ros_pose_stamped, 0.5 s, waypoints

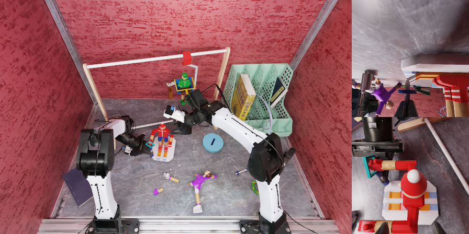R 384 72 193, 9 70 -70, 99 -12 0, 43. L 327 185 61, -12 -70 -71, 99 -16 -1, 5. Camera -119 73 890, 63 -1 -77, 0 -100 2
right_pose: {position: {x: 0.3839, y: 0.0722, z: 0.1935}, orientation: {x: -0.693, y: -0.610, z: -0.287, w: 0.255}}
right_gripper: {position: 0.0431}
left_pose: {position: {x: 0.3269, y: 0.1847, z: 0.0608}, orientation: {x: 0.702, y: 0.601, z: -0.296, w: 0.243}}
left_gripper: {position: 0.0045}

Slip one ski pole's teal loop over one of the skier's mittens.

right_pose: {position: {x: 0.3837, y: 0.0721, z: 0.1934}, orientation: {x: -0.693, y: -0.610, z: -0.286, w: 0.256}}
right_gripper: {position: 0.0436}
left_pose: {position: {x: 0.3346, y: 0.1833, z: 0.0656}, orientation: {x: 0.704, y: 0.600, z: -0.292, w: 0.245}}
left_gripper: {position: 0.0000}
